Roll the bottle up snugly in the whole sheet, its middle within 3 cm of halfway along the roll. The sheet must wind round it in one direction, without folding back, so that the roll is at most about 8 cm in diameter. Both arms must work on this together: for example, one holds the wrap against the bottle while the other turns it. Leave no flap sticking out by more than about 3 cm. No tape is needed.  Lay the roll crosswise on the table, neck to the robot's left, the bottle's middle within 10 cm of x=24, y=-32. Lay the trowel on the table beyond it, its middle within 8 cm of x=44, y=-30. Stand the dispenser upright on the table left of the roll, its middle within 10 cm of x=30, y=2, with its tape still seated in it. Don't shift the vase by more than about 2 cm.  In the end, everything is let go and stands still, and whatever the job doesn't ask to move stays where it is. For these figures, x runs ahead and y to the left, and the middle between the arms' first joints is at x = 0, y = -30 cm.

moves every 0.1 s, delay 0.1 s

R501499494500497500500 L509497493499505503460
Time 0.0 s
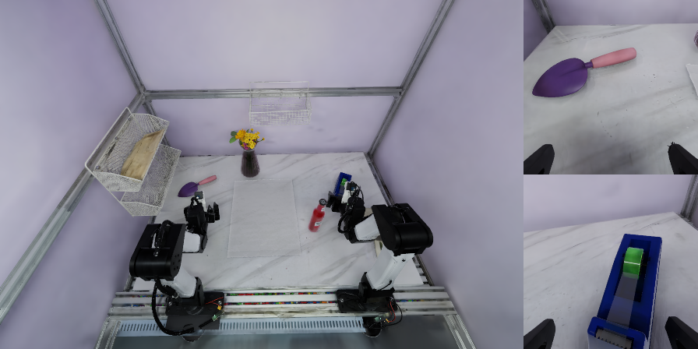C550 R586706393507531595599507490093 L429708382486542590599507512094

R502498487501494500500 L518494486498511507460
R501496477501489499500 L526490478498516511460
R501488473504485499500 L533487475497521513466
R497482473506482499500 L535491472496523515475
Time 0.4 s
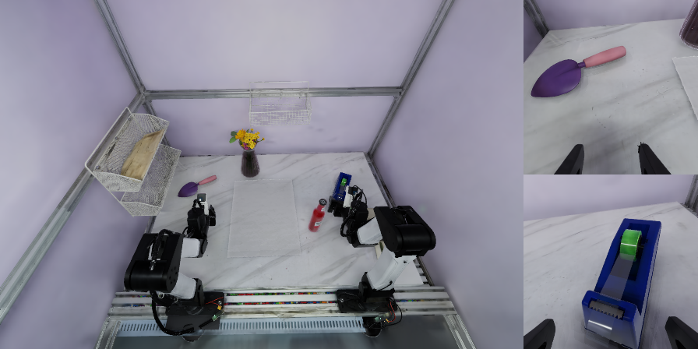C550 R587709387502535594600508495093 L434705378491542591599513504037

R492481473507479499500 L535496470494524516492
R488484474507478499500 L535503468492525517500
R485486473506477499500 L533506467491525517500
R482487474506477499500 L532509465491525517500
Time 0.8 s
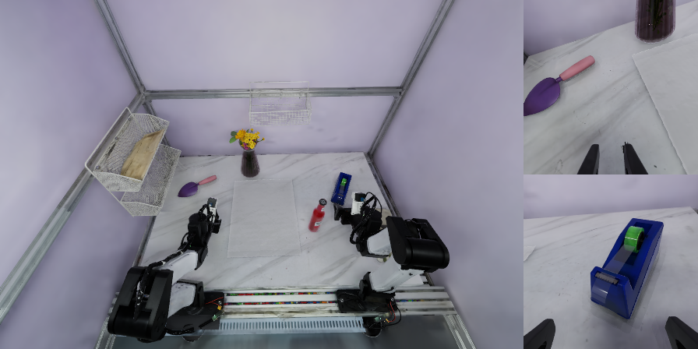C550 R588706378487532594599508511093 L444700369506541591595526482021

R481487474505477499500 L531511464491525518500
R480490474504477499500 L530514463490525518500
R479494473503477499500 L529516462490524518500
R477497473502477499500 L527516462491524518500
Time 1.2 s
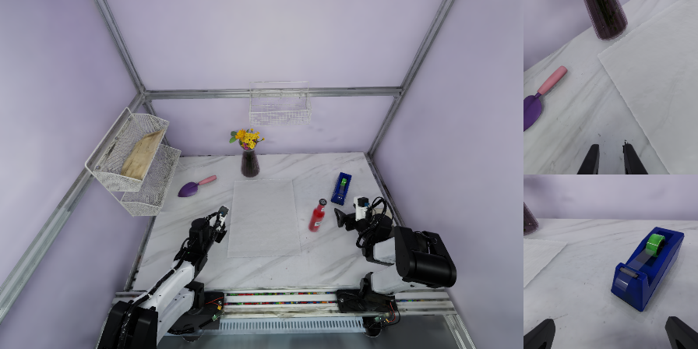C550 R585701372470526592595507529093 L453699360521547586582539459021

R476498473501477499500 L525515462491524518500
R476497473501477499500 L522514463492524518500
R475498473501477499500 L522513463493524517500
R474500473500477500500 L522510464494524517500
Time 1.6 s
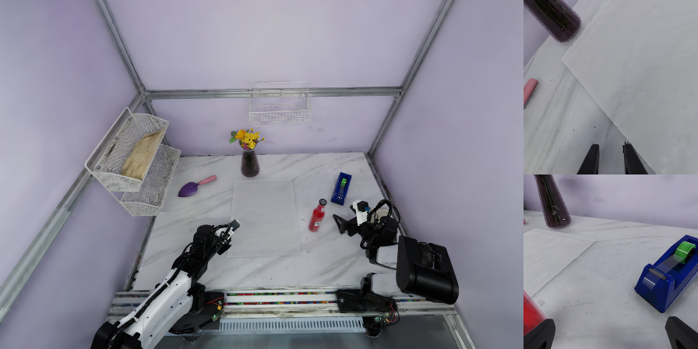C550 R580699365453524585588504548093 L461703348532556576563548439021

R474501474499478500500 L521508465495524516500
R474499475500478500500 L519507466496523516500
R476497478500479500500 L515508468496521516500
R482496484500484501500 L509504478498515512500
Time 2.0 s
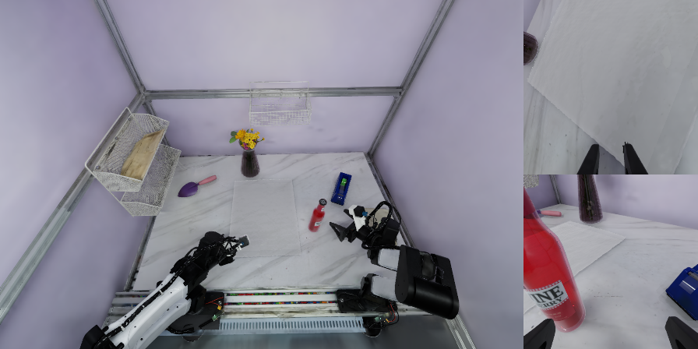C550 R573699358437524574577503564093 L469706337542565563536552423021

R484496486501486501500 L506502482499512510500
R484496487501487501500 L505500484500511509500
R485495488501488501500 L507499484500511508500
R487494491502489500500 L506497488501509507500
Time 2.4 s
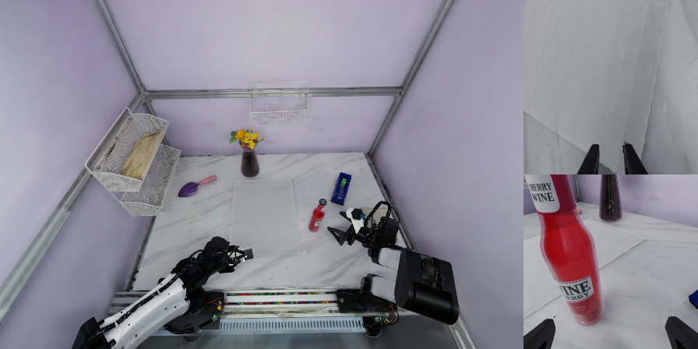C550 R569699355429524566569503573093 L472710329543572554518552417021

R488494492502490500500 L505497491501507505500
R490495493501491501500 L504496493501506504500
R491494494501492501500 L504496495501505504500
R491494495501493501500 L504496495501505504500
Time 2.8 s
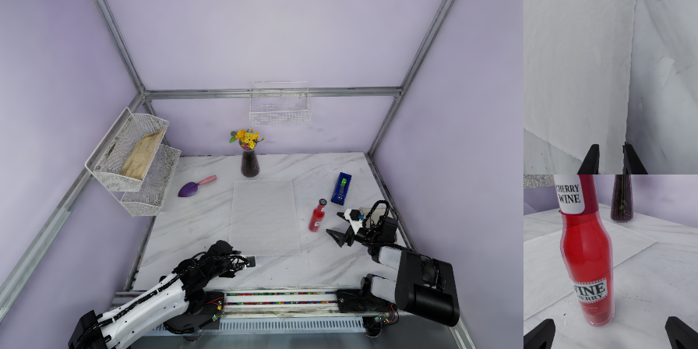C550 R566698353425524561563502577093 L473712325544575550508552415021

R491494495501493501500 L504496495501505504500
R491494495501494501500 L504496495501505503500
R493494496501495501500 L503495497501503502500
R495494497501496501500 L502494500
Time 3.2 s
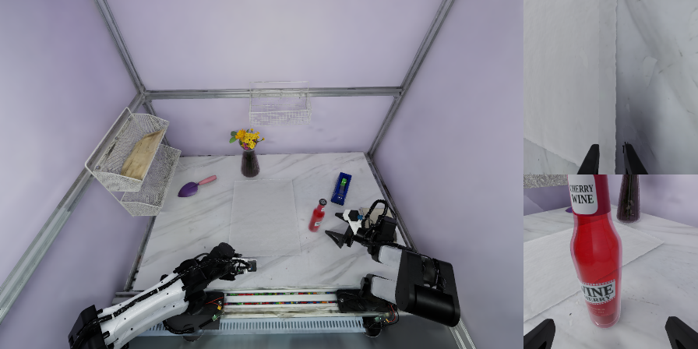C550 R565698352422524558560502580093 L474713323543577547502552414021

R496494498501496501500 L502493501
R497494498501496501500 L502493502
R497494499501497501500 L502493502
R497494498501497501500 L502493502
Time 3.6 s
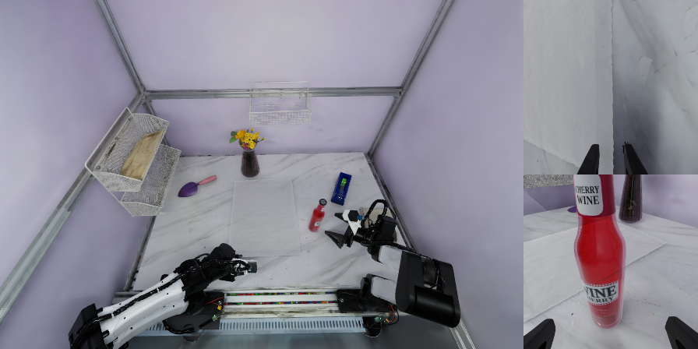C550 R564698352422524557559501580093 L474713322543577547500552414021

R497495498 L502493502
R498496499 L501496501
R499498499
hold
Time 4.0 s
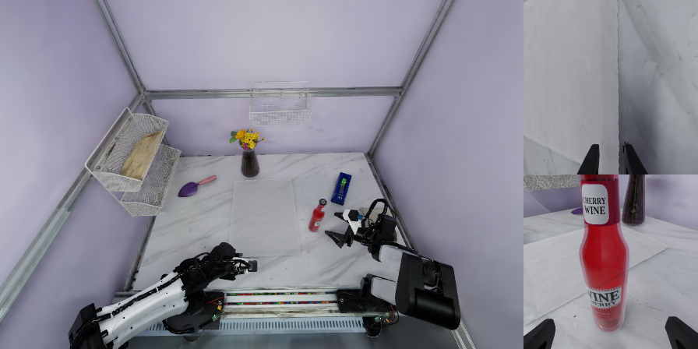C550 R564697352420523556558501582093 L474711323543576548501553415021

hold
hold
hold
hold
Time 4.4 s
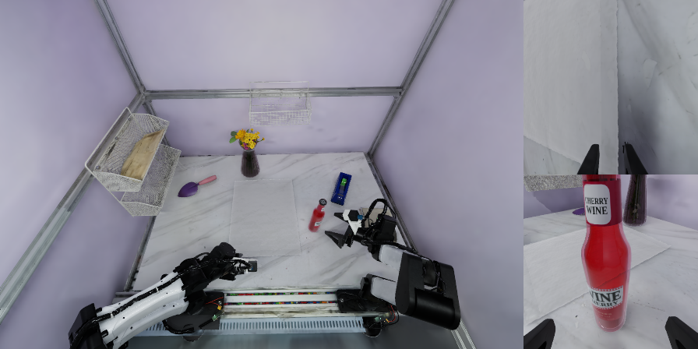C550 R564697351420523555557501582093 L474711323543577548501553415021

R495501503 L500508501
R490503506 L499515502
R484506511 L498522503
R484510513498503500500 L498525502
R490510512498505500500 L499518503
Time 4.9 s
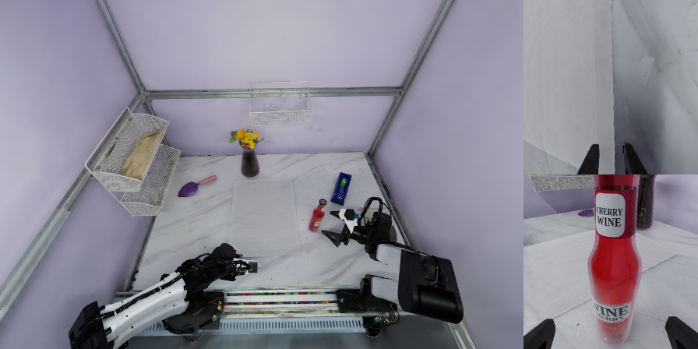C550 R559697352417522552553500585093 L474715323542577547499553415021

R493506513499507500500 L502511503
R495505513500507500500 L502508502501500497500
R494506511499506500500 L501509501
R496507510499506500500 L500510499
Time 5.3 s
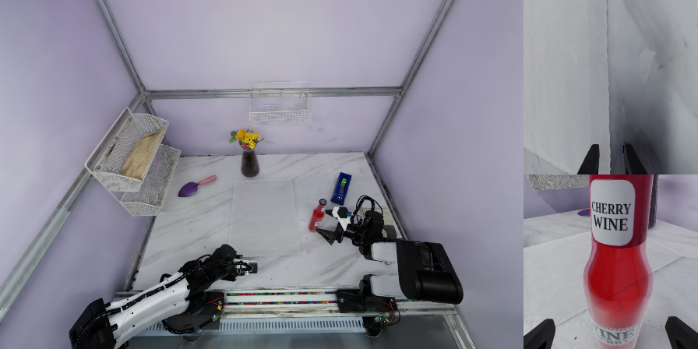C550 R554698355418522552553500585093 L474718324542577548499554416021

R498506509499505500500 L500510499
R498506508499505500500 L500510499
R497505508499505500500 L499511499
R496504509499505500500 L499512499
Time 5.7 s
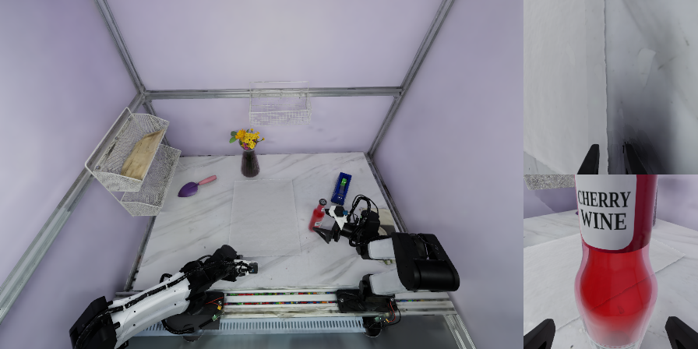C550 R552699357418522553554501584093 L474719324542577549499554416021

R499504508499505500500 L499510498
R502503507499505500500 L499508499
R504501506500505500500 L498508498
R503501505500504500500 L498508497
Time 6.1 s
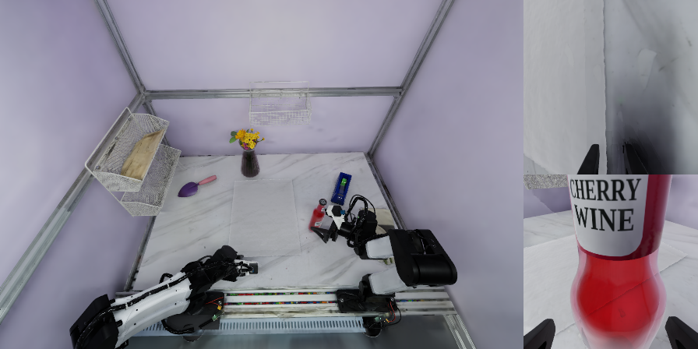C550 R551700358418523553555501584093 L474720325543576549500554416021

R503502504500504500500 L497508497
R503502504499504500500 L497508497
R502503503499503500500 L497508497
R502503501 L496508496
